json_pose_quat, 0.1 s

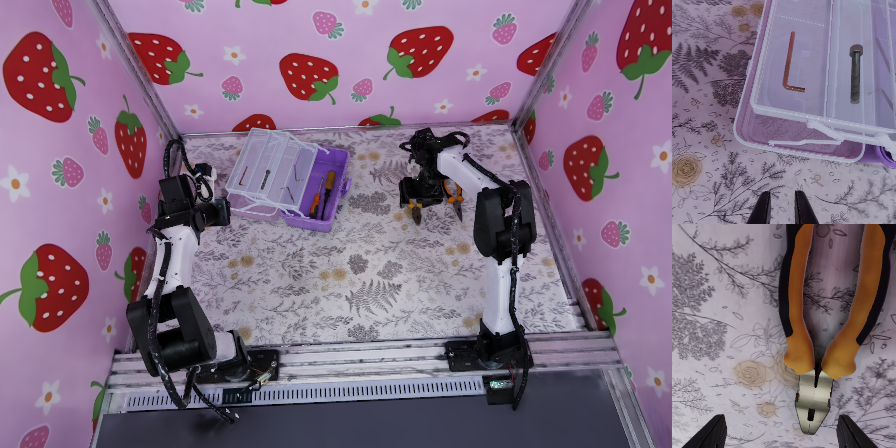R 407 -172 59, 4 16 -99, 4 -99 -16, 63. L 370 335 154, 68 -20 -71, -12 -98 16, 14. Camera -166 48 971, 50 0 -87, -4 -100 -3
{"right": {"position": [0.407, -0.172, 0.059], "rotation": [0.078, -0.996, -0.020, -0.023], "gripper": 0.063}, "left": {"position": [0.370, 0.335, 0.154], "rotation": [0.098, 0.923, -0.027, 0.371], "gripper": 0.014}}

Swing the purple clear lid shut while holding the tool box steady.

{"right": {"position": [0.418, -0.118, 0.079], "rotation": [0.223, -0.960, -0.096, -0.142]}, "left": {"rotation": [0.098, 0.923, -0.027, 0.372], "gripper": 0.013}}
